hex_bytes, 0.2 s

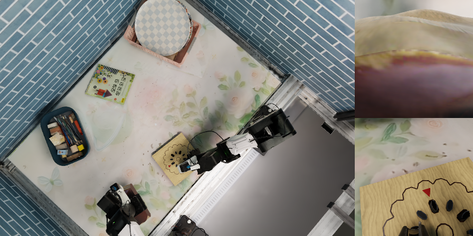R 20 1236 -95, -78 56 -29, -35 0 94, 12. L -190 1184 -255, 1 100 -1, 84 0 55, 74. Camera 1283, 0 100 9, 100 0 0

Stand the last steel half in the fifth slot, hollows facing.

809804801800800800E85800800800800800800A33
